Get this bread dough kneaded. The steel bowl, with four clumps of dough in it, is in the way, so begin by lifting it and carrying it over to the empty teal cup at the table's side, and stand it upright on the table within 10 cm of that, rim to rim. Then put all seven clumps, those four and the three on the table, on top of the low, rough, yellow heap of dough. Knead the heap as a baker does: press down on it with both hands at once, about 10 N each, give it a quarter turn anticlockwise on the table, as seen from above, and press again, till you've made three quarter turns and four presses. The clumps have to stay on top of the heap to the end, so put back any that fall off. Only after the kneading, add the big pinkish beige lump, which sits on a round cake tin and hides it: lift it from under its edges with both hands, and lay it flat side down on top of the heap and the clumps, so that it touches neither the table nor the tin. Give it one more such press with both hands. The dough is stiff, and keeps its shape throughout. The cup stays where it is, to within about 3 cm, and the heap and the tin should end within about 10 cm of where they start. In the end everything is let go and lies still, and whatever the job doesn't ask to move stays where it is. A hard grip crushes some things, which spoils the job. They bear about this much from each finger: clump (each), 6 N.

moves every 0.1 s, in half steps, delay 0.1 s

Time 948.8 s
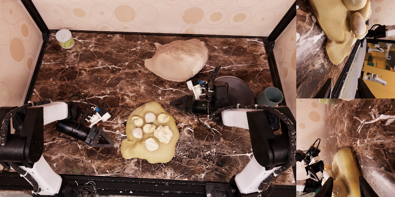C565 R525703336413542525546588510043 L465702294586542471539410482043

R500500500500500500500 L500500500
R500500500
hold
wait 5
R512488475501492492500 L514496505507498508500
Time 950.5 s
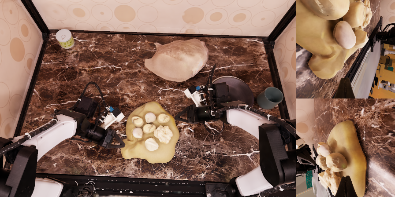C565 R527701321419558505557579522003 L477700294576562480554423466002

R492522469501486480500 L519524541513482509500
R491528485501494488500 L517526535510486505500
R496524494501498492500 L514518531510490501500
R500524498502500494500 L510514525508494499500
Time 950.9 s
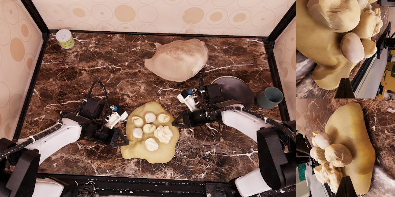C565 R525703316423564498561574528003 L480704297573567486561428467002

R500518502 L508508522508494497500
R500514502 L505506518508496497500
R500518500 L505510516508496497500
R502524498 L503514514508496499500
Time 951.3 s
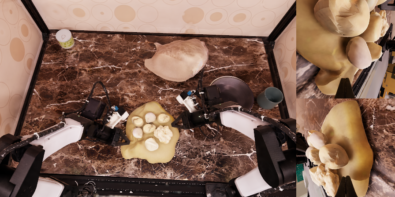C565 R524705316423564498561574529003 L480706298573568487561428468002

R508530493495502490500 L497522510504496506500
R513532491493502486500 L488526505503494510500
R519538487491502481500 L482534501501494516500
R525544482490504477500 L476540498499494520500
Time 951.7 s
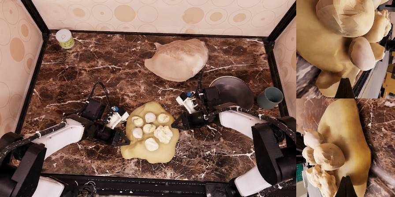C565 R525707315424564498561574529002 L480707298573567487561428468002

R527548480488504475500 L471544494498494522500
R528550478488504473500 L469546492498492524500
R532552478488504471500 L467550492498492526500
R534556475486506469505 L463554491496492530500
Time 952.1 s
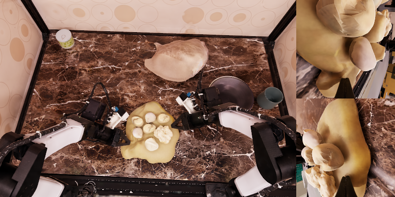C565 R524708315424565498562573529002 L481708298573567487561428468002

R538560473484506467505 L459558489494492532500
R542566471483506465500 L457562487494492534500
R542568469483506465500 L455566485495492536500
R542566469483506465500 L455564485495492536500
R542566469483506465500 L455564485495492536500
R542566469483506465500 L455564485495492536500
R542566469483506465500 L455564485493492537500
R542566469483506465500 L455564485495492536500
R542566469483506465500 L455564485495492536500
R542566469483506465500 L455564485495492536500
R542566469483506465500 L455564485495492536500
R542566469483506465500 L455564485495492536500
R542566469483506465500 L455564485495492536500
R542566469483506465500 L455564485495492536500
R542566469483506465500 L455564485495492536500
R542566469483506465500 L455564485495492536500
R542566469483506465500 L455564485495492536500
R532546478488504473500 L465544490496494526500
R523524486493504482500 L475524494497496516500
R516506493495502490500 L484506497497498510500
R506488502500500500500 L494488500498500502500
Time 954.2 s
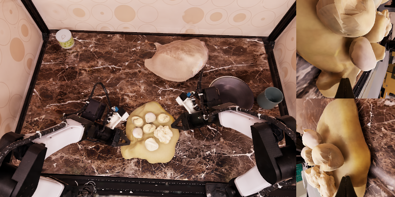C565 R524708315424565498562573529002 L481708298573567487561428468002

R515462507499508508500 L491474509496496494500
R521438513497516516500 L485462517495492488500
R520416529494524525500 L486454529495490482500
R511406537492526529500 L493444541498492478500
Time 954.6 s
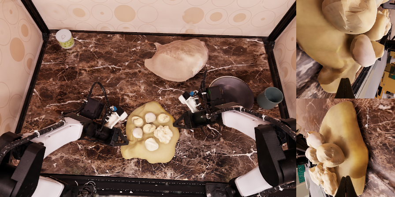C565 R527704317422562501560576525003 L478706298573567485561426472002

R500414534488524529500 L503440544502494476500
R499416542486526533500 L508436560502494472500
R504412550489530537500 L509436570500494468500
R517412563495530536500 L510436578498492468540
